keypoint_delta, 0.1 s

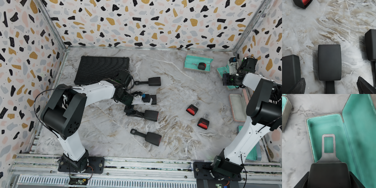R 509 786 563, 11 81 58, 99 -14 0, 51. L 15 757 353, 72 67 -19, -24 -2 -97, 74. Camera 823, 0 86 51, 100 0 0

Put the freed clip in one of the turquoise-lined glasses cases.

R508500504549491505468501503 L500501500497501494499503502
